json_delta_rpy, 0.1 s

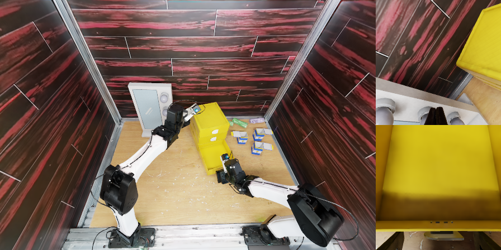R 300 -154 46, 63 17 -76, 26 -97 -1, 72. L 511 74 325, 93 -21 -29, -35 -55 -75, 0. Camera -76 60 882, 66 -2 -75, -2 -100 1

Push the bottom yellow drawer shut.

{"left": {"position": {"x": 0.9, "y": -10.1, "z": -1.4}, "rotation": {"roll": -1.8, "pitch": 1.1, "yaw": -0.3}}}
